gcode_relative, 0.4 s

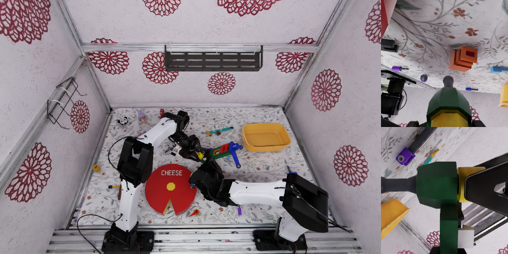R 295 -37 144, 95 -9 -29, 28 65 70, 12. L 331 15 116, -30 -65 -70, 95 -30 -13, 43. Camera -129 61 885, 64 -1 -77, -1 -100 0

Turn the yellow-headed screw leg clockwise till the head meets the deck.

T1 G91 G1 X0.0 Y0.0 Z0.0 A0.1 B0.0 C0.0 S0.0
T2 G91 G1 X0.2 Y-0.4 Z0.3 A0.2 B0.0 C0.1 S19.3
